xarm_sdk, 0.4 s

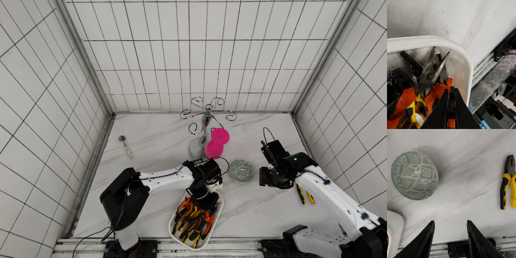R 221 -245 136, 25 -4 -97, -15 -99 1, 53. L 128 -9 67, -34 -37 -87, -49 -72 50, 10. Camera -132 57 884, 65 0 -76, -1 -100 -1
right.set_servo_cartesian([220.7, -244.7, 135.9, 179.7, -15.0, -8.3])
right.set_gripper_position(481)
left.set_servo_cartesian([128.1, -9.1, 67.1, 150.1, 3.6, -36.2])
left.set_gripper_position(87)

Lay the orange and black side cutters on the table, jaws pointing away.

right.set_servo_cartesian([220.7, -244.8, 136.0, 179.7, -15.0, -8.3])
right.set_gripper_position(474)
left.set_servo_cartesian([128.7, -15.9, 118.5, 148.0, 4.3, -37.3])
left.set_gripper_position(0)
